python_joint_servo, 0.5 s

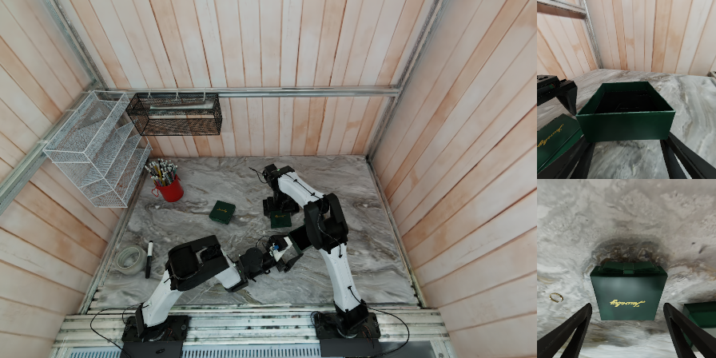R joints 27 132 110 -69 0 22, 397 -109 39, -2 -1 -100, 8 -100 1, 93. L joints -62 129 47 77 -3 5, 247 -151 69, 50 -86 -9, -87 -49 -9, 79. Camera -116 -65 913, 63 0 -78, -1 -100 -1
right.servo_j([0.464, 2.301, 1.920, -1.205, 0.005, 0.375])
right.gripper.move(0.093)
left.servo_j([-1.083, 2.260, 0.814, 1.349, -0.052, 0.080])
left.gripper.move(0.079)

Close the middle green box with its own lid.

right.servo_j([0.463, 2.305, 1.882, -1.160, 0.006, 0.375])
left.gripper.move(0.075)
